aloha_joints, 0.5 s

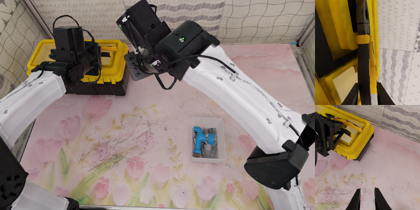R joints 50 125 143 -66 12 17, 379 91 286, 57 36 -74, 48 -87 -6, 24. L joints -8 96 75 -12 -8 -85, 497 265 212, 83 2 -56, 55 -14 82, 29. Camera 6 4 703, 50 8 -86, 4 -100 -7
[-0.133, 1.682, 1.307, -0.216, -0.137, -1.486, 0.32, 0.879, 2.182, 2.489, -1.148, 0.216, 0.299, 0.26]

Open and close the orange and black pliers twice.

[-0.139, 1.520, 1.294, -0.397, -0.142, -1.494, 0.31, 0.879, 2.182, 2.489, -1.148, 0.216, 0.299, 0.26]
